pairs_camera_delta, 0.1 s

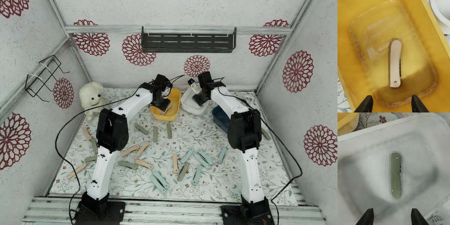R 184 -82 957, -4 9 99, 78 -62 9, 46. L -36 -42 932, 17 21 96, 84 49 -25, 45. Camera 792, -1 -63 -77

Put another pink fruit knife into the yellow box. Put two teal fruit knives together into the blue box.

R: position x=-2 y=+31 z=-37 rotation rx=-4.6 ry=-0.5 rz=+0.5 grip=+1 | L: position x=-11 y=+14 z=-29 rotation rx=+0.2 ry=+1.6 rz=-1.2 grip=+1
